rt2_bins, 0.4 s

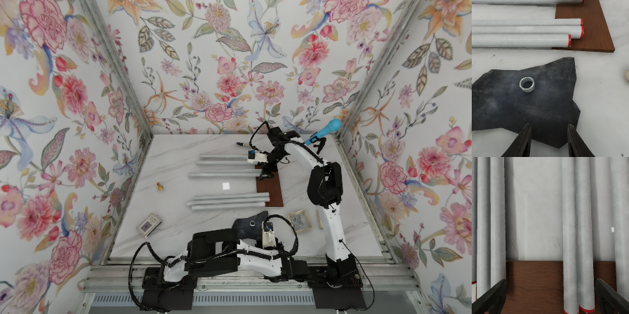R 437 -58 82, -7 48 -87, 100 -3 -10, 89. L 139 -53 39, 81 7 -59, 8 -100 -1, 37. Camera -133 63 887, 63 0 -77, -1 -100 0

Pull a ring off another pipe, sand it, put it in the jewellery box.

0 96 137 123 128 127 132 12 128 128 128 128 128 128 154
